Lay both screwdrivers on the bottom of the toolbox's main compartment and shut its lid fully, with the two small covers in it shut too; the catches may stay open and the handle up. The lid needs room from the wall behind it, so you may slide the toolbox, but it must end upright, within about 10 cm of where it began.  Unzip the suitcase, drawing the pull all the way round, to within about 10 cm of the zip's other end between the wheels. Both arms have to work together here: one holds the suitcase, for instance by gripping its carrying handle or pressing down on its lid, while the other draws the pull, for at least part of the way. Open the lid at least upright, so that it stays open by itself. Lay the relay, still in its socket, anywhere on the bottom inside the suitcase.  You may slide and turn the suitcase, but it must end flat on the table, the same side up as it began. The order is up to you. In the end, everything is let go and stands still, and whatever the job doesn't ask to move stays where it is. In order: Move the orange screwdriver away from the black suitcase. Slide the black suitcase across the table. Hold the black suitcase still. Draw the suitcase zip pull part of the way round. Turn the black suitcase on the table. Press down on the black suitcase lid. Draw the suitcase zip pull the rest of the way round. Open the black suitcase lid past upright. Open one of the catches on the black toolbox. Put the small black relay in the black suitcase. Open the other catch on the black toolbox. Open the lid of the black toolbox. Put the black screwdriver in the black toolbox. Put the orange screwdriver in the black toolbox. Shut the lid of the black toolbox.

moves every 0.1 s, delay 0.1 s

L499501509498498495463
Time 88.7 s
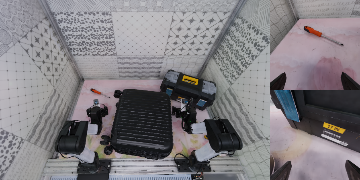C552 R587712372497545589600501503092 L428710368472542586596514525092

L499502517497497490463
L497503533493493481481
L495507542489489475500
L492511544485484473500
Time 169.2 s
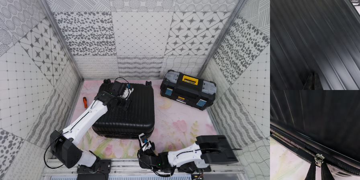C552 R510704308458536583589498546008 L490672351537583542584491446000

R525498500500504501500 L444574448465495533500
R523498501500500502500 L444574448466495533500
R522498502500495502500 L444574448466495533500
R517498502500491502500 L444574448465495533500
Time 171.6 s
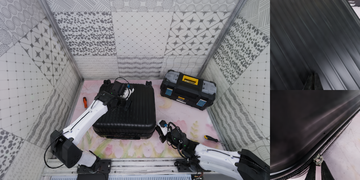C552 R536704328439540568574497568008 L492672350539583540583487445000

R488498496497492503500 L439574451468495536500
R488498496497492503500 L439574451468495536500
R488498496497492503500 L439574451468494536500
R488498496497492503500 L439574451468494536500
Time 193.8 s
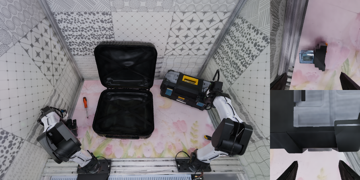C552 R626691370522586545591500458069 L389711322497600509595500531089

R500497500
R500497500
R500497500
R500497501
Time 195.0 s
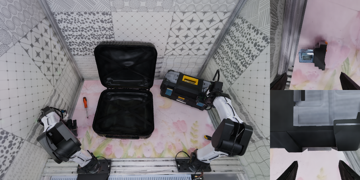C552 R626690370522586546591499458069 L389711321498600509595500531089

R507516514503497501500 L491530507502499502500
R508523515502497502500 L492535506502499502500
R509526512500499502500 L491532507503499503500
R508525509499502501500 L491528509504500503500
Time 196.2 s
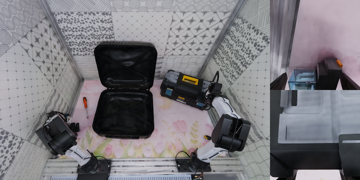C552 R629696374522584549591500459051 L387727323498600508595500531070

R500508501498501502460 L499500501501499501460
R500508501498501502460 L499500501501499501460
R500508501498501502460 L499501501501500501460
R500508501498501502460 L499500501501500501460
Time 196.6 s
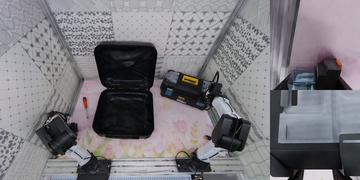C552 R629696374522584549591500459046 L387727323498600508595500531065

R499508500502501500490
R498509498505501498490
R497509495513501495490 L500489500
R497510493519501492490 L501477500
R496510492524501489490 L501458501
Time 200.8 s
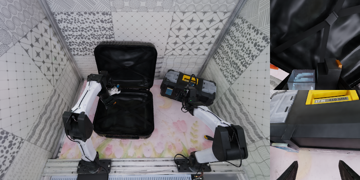C552 R587689385517566574594511468069 L455682358507600506563500422065

R470510507472505497500
R472505510476506497500
R475502512480507499500
R477502513483508500500
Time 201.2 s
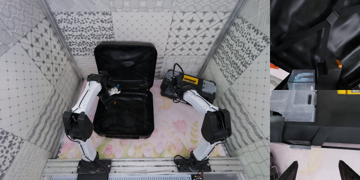C552 R576689393518578560594504466069 L455682359507600506563500422065

R484503507486508500500
R489506500489507500500
R498507492491506499500
R502506491493504499500
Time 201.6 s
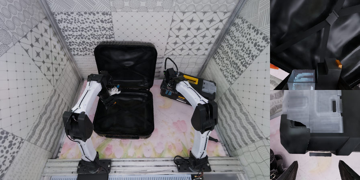C552 R568688398519583552592503461069 L456682358507600506562500422065

R504504492495503498500
R503503495496502498500
R503503496497502498500
R502502497497502498500
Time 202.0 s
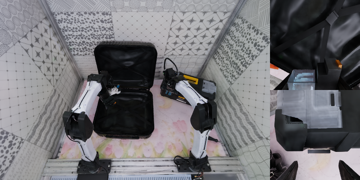C552 R569688397521585549591502459069 L456682358507600506562500422065

R502502497498502499500
R501502498
R500501498
hold
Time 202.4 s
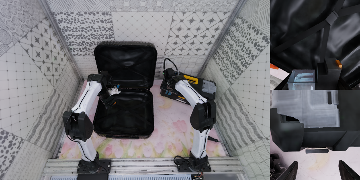C552 R569689397522585547591500458069 L456682358507600506562500422065

hold
hold
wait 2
R501508507500497500500 L500512499
R502515514500495501500 L500523499
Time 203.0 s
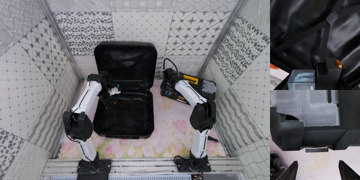C552 R569689396522585547591500457069 L456682358507600505562500422065

R503522518500494501500 L500540499
R503525518500493502500 L501546504503500499490
R506521515500496501500 L502548508506499498490
R508517512501497500500 L502546512509499497490
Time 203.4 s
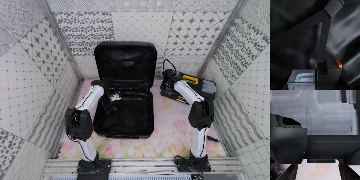C552 R569694400521585547592499461069 L455698354506600497562494422065

R506514510501499500500 L502540515510499497490
R506513508 L503535516510499497490
R506511508 L503524517510500497490
R506510508 L503519514508500498490
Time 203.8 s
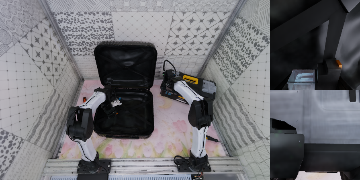C552 R570697402521586547592499461069 L456713354506600500562496422065

R505507504501500500500 L502511512506500498490
R503504500500501500500 L502505509504500498490
R504504500500501500460 L501502507503500499520
R504504501500501500460 L501501504502500499520
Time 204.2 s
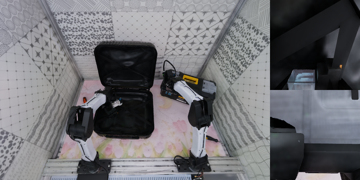C552 R570697401521586547592498461051 L456715356507600504562499422066

R504504501500500500460 L500501503501500499518
R502504502500500501460 L500501503
R502504502500500501460 L500501502
R502504502500500501460 L501501501
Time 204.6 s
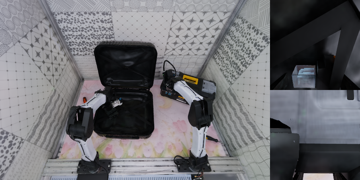C552 R571697401522586547592498461046 L456715357507600505562499422084

R501504499503499500490 L501489501
R500503496505498499490 L500477500
R498503491510496497490 L500460500
R496503486513494496490 L500446500
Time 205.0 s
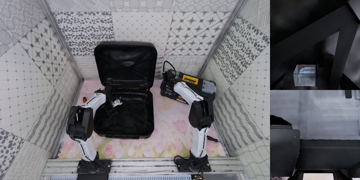C552 R570697401524582552592498461046 L456712358508600505562499422084

R495503480515492495490 L499429497
R494502476517490494490 L498418492
R493503473519489493490 L498425488
R493503473521488492490 L497440482
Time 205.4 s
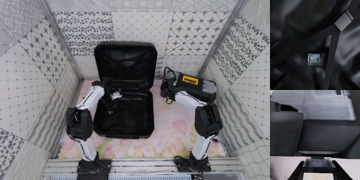C552 R570697394525567570594499467046 L457691363508599510562502422084

R492503474522488493490 L497467478495500501500
R492503474523487493490 L497483480495500501500
R492503476523487494490 L498490485496500501500
R492504476522486494490 L498490490
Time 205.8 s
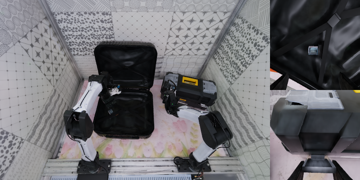C552 R570698387524548584596499474046 L456685360508600506562500422084

R492504479521486496490 L498490493
R491503480520486496490 L499490496
R489503485516488497490 L499491497
R488501489513489498490 L500492498
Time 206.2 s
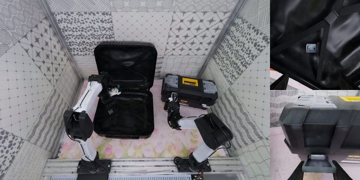C552 R571700379519525595598498481046 L456684358507600504562498422084

R488501493507490500490 L499494498
R487500495504490500490 L499495499
R487499497502491501490 L500497500
R487499498501491501490
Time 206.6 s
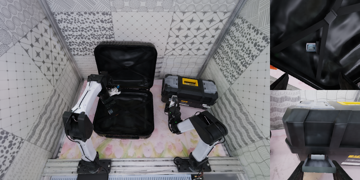C552 R571700378518519596598498482046 L456682357508600505562499422084

R487499499501491501490
R487500499501491501490
R487499499500492501490
R487499500500492501490
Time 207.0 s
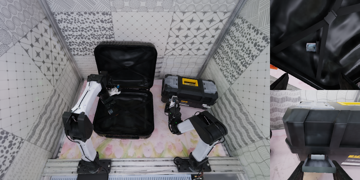C552 R571700377517519597599498483046 L456682358508600505562499422084

R487499501500493501490
R487499501500493501490
R488499501500493501490
R488500501500493501490
R488499501500493501490
R488499501500493501490
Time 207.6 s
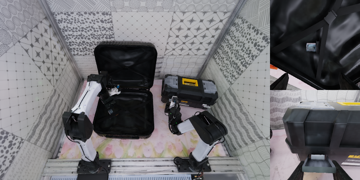C552 R571700377517518597599498484046 L456682358508600505562499422084

R489500501500494501490
R489499501500494501490
R490499501500495501490
R491500501500496501490
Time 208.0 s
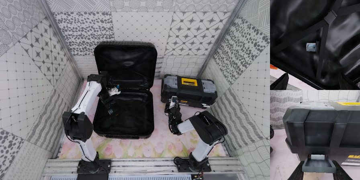C552 R571700377515518597599498485046 L456682358508600505562499422084

R492500501500496501490
R493500501500497501490
R493499501500497501490
R490500500500495501490
R486500500500493501490
R483500499500491501490
R480500498500489501490
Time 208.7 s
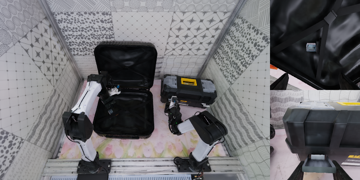C552 R570700377513518597599498487046 L456682358508600505562499422084

R481500498500490501490
R484500498500492501490
R487500499499493501490
R489500499499495501490
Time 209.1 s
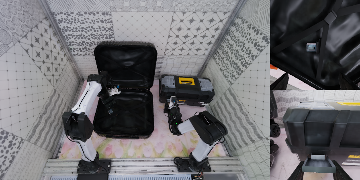C552 R568700377508518598600498492046 L456682358508600505562499422084

R491500499499496501490
R493500499500497501490
R494500499
R494500499
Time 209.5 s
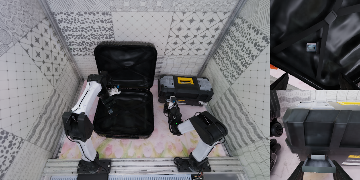C552 R567700377506519598600498494046 L456682358508600505562499422084

R495500499
R496500499
R498500500
hold
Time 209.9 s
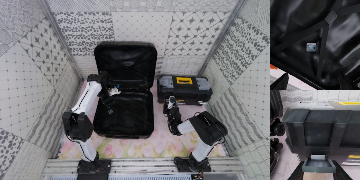C552 R565700377505519598600498496046 L456682358508600505562499422084

hold
hold
R500500500500500500525 L511501504502502500460
R501500500500500500525 L522501508505504500460
R501492494500500500522 L545500513510507499460
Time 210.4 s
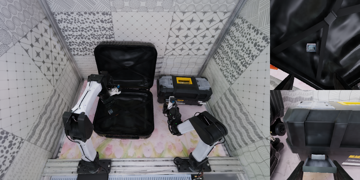C552 R562700376498519598600499502069 L458682358508599507561501421045

R513484489500507499500 L561500517513509498460
R516468477501509499500 L574499517515508496465
R518454470502512499500 L580499517516505494486
R527463477501517511500 L582498517515500490500
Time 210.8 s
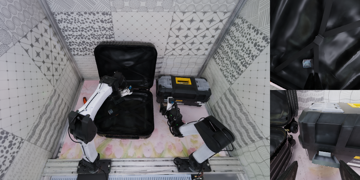C552 R557692370488518598599502512070 L481681360512598518549510414000

R541484488497524523500 L583496518515497487500
R557516499490531532500 L584494519513493482500
R562526503488533538500 L585493520512490479500
R563520504490535543500 L587494522511489476500
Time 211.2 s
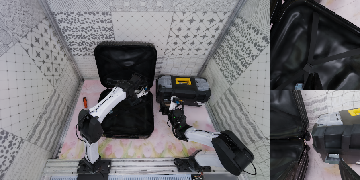C552 R556685366484517597596527511070 L505681361523593528550513414000

R562512504493535545500 L588495525510488474500
R560508504495535547500 L589497529511489472500
R560508504495535547500 L590498532512490470500
R560510503494535547500 L590498533513492469500
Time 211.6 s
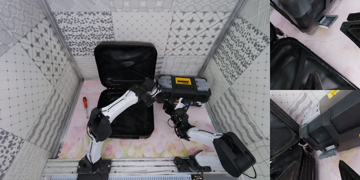C552 R562689367487523596573568493070 L531682365539584538558509419000

R560510502494535547500 L590496534515494468500
R559510502494535546500 L574502532514495472500
R558511502494534545500 L558507529513496477500
R554517514495531533494 L539516526510496484500
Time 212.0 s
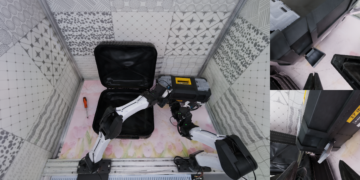C552 R569691368488529595524594475070 L558689372557567547563501422000

R550523525497528521494 L526525524507497489500
R545524532499525510500 L518529519505498493500
R543512535503523503500 L512531514504499495500
R543491529508522499500 L507528510503499496500
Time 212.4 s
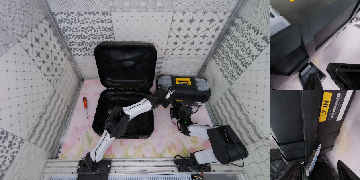C552 R571704373487538591503592462065 L564697377561561551564500423000

R543482522509522496500 L504525508503499497500
R544484514507523495500 L503525507502499498500
R545489511505523494500 L501529506
R545491509504523494500 L495539501497499504500
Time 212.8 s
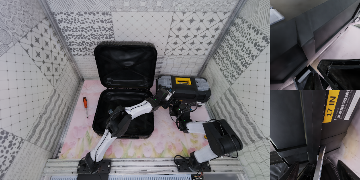C552 R570702376486535593500594465065 L565699378563557553564500424000

R545491509504523493500 L489550496494499508500
R541492508504521493500 L479570488488499515500
R537495505503520494500 L471584481483499521500
R531499502501517494500 L467592478481499523500
